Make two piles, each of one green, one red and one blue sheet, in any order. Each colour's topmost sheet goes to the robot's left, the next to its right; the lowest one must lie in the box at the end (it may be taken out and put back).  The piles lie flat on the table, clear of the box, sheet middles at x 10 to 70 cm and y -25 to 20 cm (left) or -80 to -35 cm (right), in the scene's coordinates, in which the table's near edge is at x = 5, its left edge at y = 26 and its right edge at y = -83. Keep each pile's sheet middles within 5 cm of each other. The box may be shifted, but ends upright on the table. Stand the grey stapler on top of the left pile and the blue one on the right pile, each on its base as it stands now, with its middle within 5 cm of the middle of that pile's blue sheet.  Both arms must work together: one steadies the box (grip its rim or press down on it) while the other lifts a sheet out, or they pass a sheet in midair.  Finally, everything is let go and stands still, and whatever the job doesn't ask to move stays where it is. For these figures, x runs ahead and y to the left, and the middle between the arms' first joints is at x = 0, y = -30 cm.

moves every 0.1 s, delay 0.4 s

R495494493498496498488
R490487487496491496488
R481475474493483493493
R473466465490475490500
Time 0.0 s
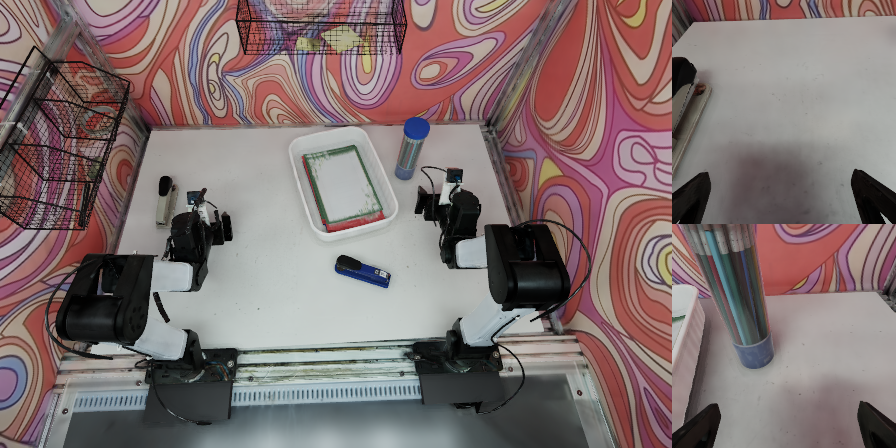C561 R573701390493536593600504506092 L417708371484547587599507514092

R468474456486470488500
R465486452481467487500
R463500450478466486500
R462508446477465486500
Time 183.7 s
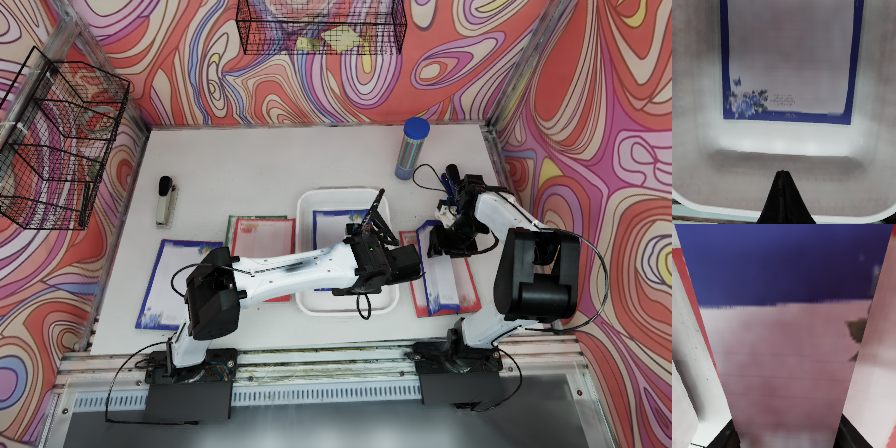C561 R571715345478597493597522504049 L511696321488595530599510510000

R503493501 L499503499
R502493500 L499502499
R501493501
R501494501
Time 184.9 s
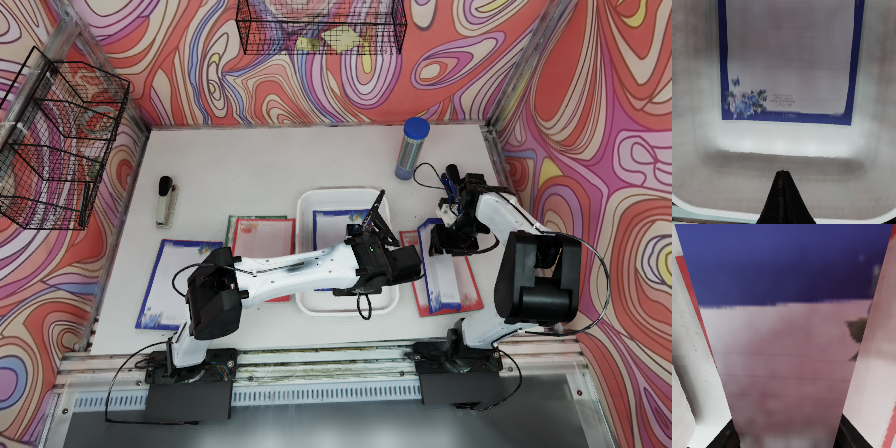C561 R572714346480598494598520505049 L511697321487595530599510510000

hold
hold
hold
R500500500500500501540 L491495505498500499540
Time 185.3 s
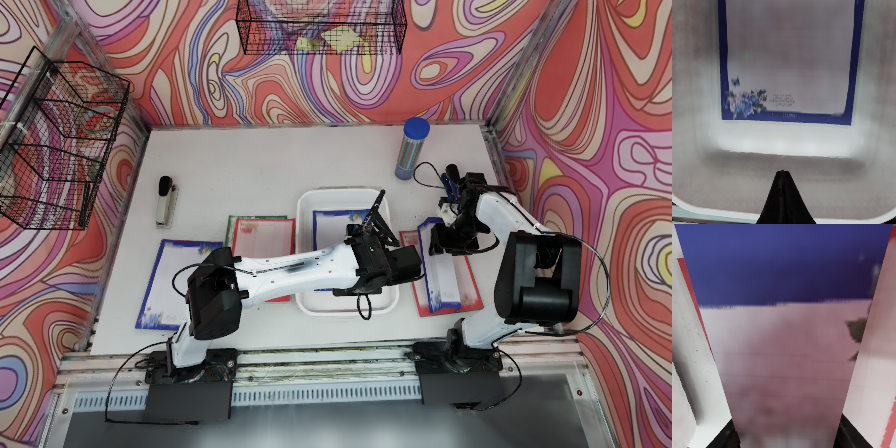C561 R572714346480598495598520505049 L511697321487595530599510510000

R500500500500500501540 L483490510497500498540
R495489500501500500526 L464487521494501495540
R490478499 L450480533493502489540
R472462495503501498500 L440478542492504485540
R455453489503502497500 L440481545492506482525
R434466481504503494500 L443488544491509482509
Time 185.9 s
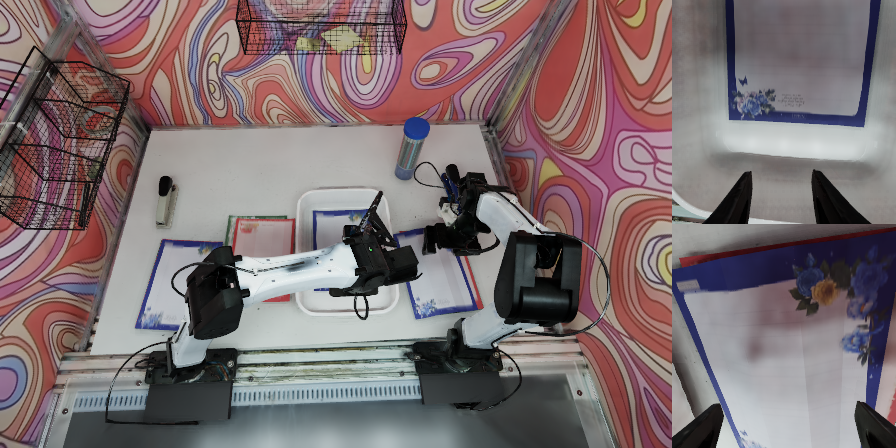C561 R572713346480598495598520505089 L505700323483595526598514511047

R426482477504507492500 L444494542491511483500
R422499475504510491500 L446497541491513483500
R424505480505514490500 L446497541492514482500
R425506487509516490500 L451502538494515482500
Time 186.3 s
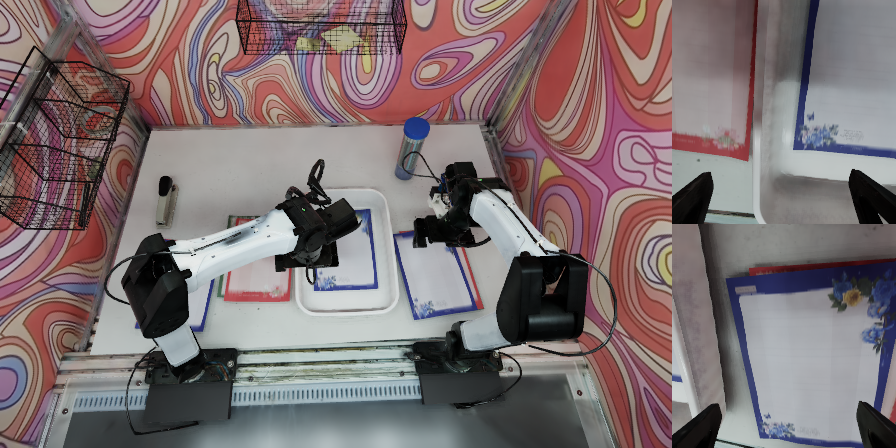C561 R558699346482598504598518513090 L479696337492598516599505516091

R422506494512517490500 L456507535495515483500
R419506496514517490500 L471510527497515486500
R419505496514516491500 L484509522499513488500
R422506497514515491500 L498499517503511490500
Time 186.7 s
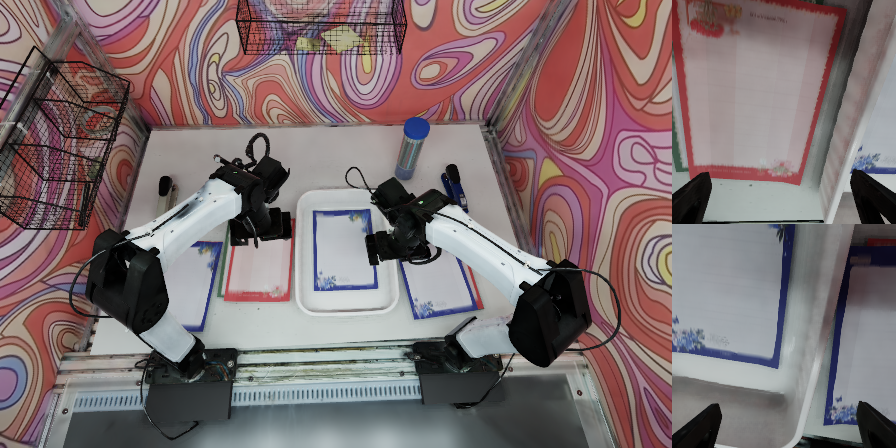C561 R530697334490599506598508518090 L455697350504600505599495516091

R427508496513513490500 L507491515506509492500
R434513498510512491500 L509489513506506493500
R440517500507510491500 L507490512506504494500
R460518502505508492500 L507491511505503495500
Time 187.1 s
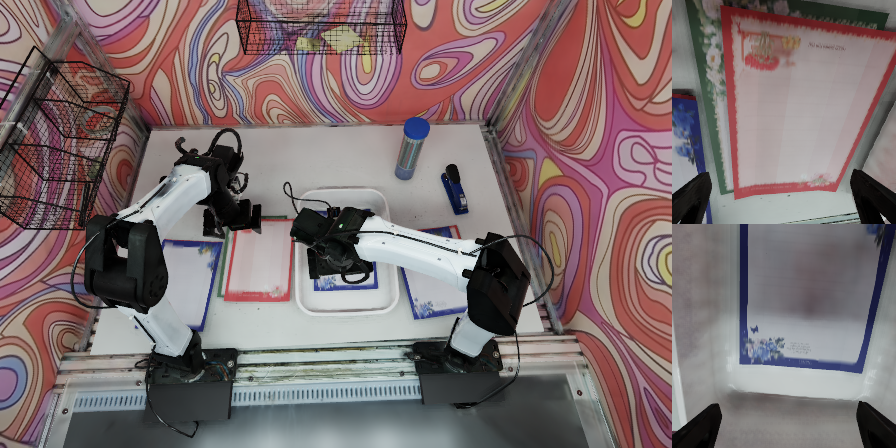C561 R498697329497598518599501513090 L444704354512599495599489510091

R475518503504506492500 L506491511505502495500
R496514501503505492500 L505492510505501496500
R504511501502504493500 L503495507504501497500
R508511501502503493500 L501497504
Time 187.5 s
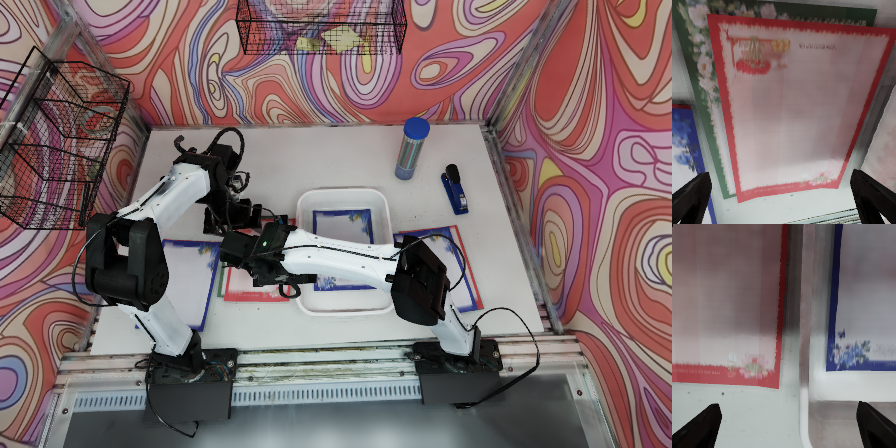C561 R472699327499597525600499507090 L445703355514599496599486506091

R507511501502502494500 L500497502
R505511502503502495500 L500497501
R504512502503502495500 L500498500
R504512501502501495500 L499498500
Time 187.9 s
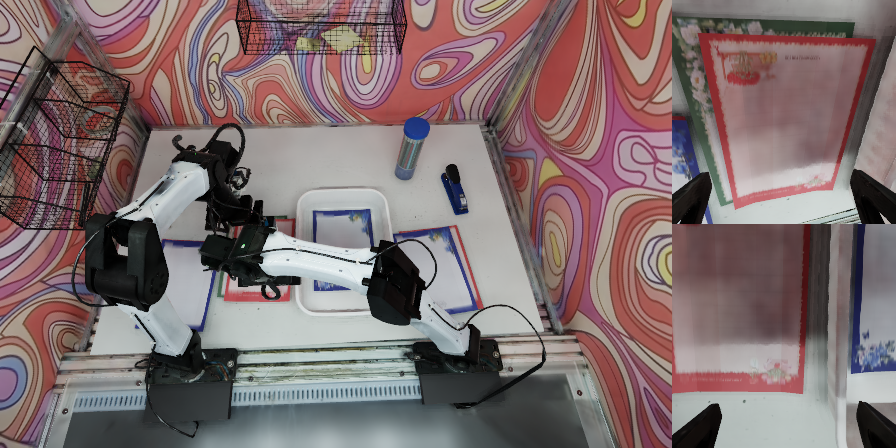C561 R470700327503597525600496504090 L446702358518598499598483504091

R503510500501500496500 L499498500
R502505500 L499498500
L500498499
L500498499
